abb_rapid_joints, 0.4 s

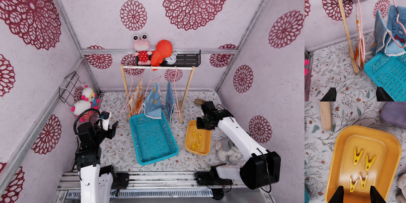R joints 11 76 63 -60 3 19, 274 -256 163, 31 0 -95, -13 -99 -4, 37. L joints 15 33 43 -34 29 20, 242 286 286, 90 -26 -35, -32 -94 -13, 57. Camera -129 63 896, 64 0 -76, -1 -100 0
T_ROB_R: MoveAbsJ [11.3,75.9,63.1,-60.4,3.0,19.0], vmax, fine, tool0;
T_ROB_R: g_MoveTo 36.7;
T_ROB_L: MoveAbsJ [15.2,33.0,42.6,-34.0,29.2,19.8], vmax, fine, tool0;
T_ROB_L: g_MoveTo 57.3;

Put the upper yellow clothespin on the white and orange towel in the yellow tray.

T_ROB_R: MoveAbsJ [1.1,50.7,53.2,-59.0,-18.7,-17.4], vmax, fine, tool0;
T_ROB_R: g_MoveTo 41.6;
T_ROB_L: MoveAbsJ [23.6,32.1,46.0,-40.1,37.0,24.1], vmax, fine, tool0;
T_ROB_L: g_MoveTo 57.4;
